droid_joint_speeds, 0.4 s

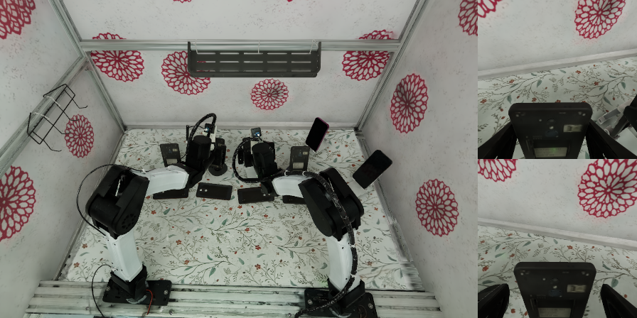R joints 33 118 68 30 16 6, 504 -32 144, 92 26 -29, 27 -96 0, 92. L joints -26 108 62 21 -15 -5, 492 112 150, 90 -17 -41, -19 -98 -2, 70. Camera -148 -35 867, 63 5 -78, 6 -100 -2

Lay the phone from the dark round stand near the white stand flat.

[0.00, 0.00, 0.00, 0.00, 0.00, -0.01, 0.00, 0.00, 0.00, 0.00, 0.00, 0.00, 0.00, 0.69]
